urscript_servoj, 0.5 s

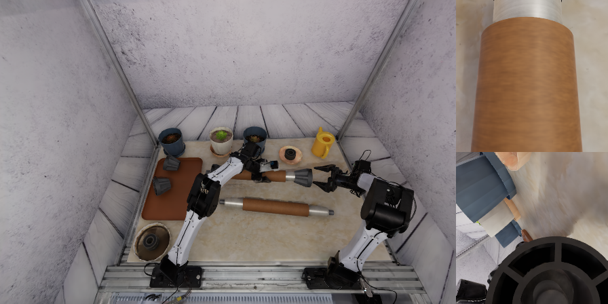R joints -25 111 66 -25 -66 51, 411 -329 104, 53 76 -38, -59 0 -81, 67. L joints -34 142 121 -37 37 57, 438 -107 75, 3 -73 -68, -98 12 -18, 60. Camera -123 50 924, 65 5 -76, 1 -100 -5
servoj([-0.4420, 1.9404, 1.1531, -0.4363, -1.1555, 0.8929]) # right
rq_move(59) # right
servoj([-0.5973, 2.4846, 2.1126, -0.6426, 0.6508, 0.9984]) # left
rq_move(80) # left

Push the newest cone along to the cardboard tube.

servoj([-0.4403, 1.9639, 1.1572, -0.4575, -1.1218, 0.9002]) # right
rq_move(55) # right
servoj([-0.5973, 2.4847, 2.1126, -0.6409, 0.6508, 0.9979]) # left
rq_move(200) # left
